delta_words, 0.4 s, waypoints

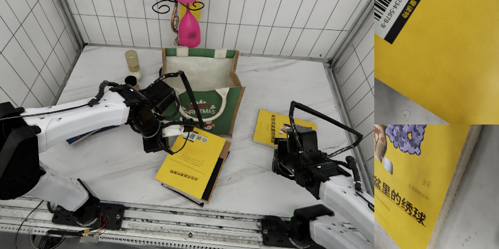R 297 695 354, 1 75 66, -2 66 -75, 58. L -70 657 347, 24 97 3, 19 -2 -98, 0. Camera 742, 0 84 55, 100 -1 0

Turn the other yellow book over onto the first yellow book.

R left 60 up 10 near 60 tipnear 6 ccw 32 tipleft 4 open 1 L right 4 up 2 away 2 tipaway 1
